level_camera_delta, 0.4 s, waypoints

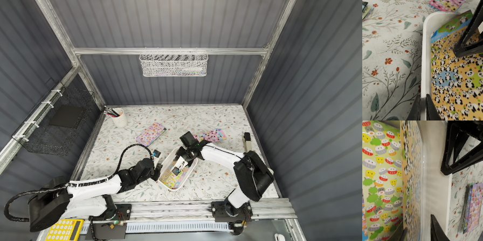R -26 798 355, -57 82 4, -71 -51 48, 28. L -118 812 334, 47 66 59, 83 -11 -54, 6. Camera 876, 0 77 64, 100 0 0

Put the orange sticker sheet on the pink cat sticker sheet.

R499500503515502514478 L493499508502494501494
